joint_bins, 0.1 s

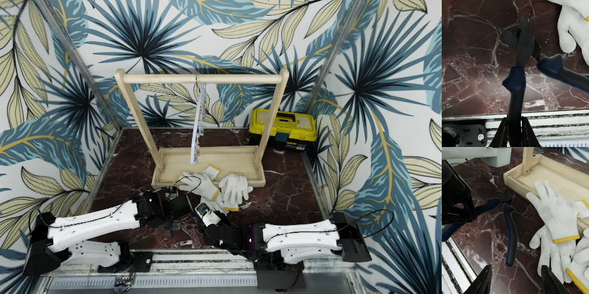R joints 86 62 38 -19 32 25, 115 -12 162, 58 57 -58, 71 -70 2, 52. L joints -67 73 59 -70 -13 -62, 122 117 133, 22 0 -97, -8 -100 -2, 15. Camera -107 -60 888, 62 -2 -78, -1 -100 2

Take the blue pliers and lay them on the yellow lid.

128 128 128 128 128 128 145 128 128 128 128 128 128 0
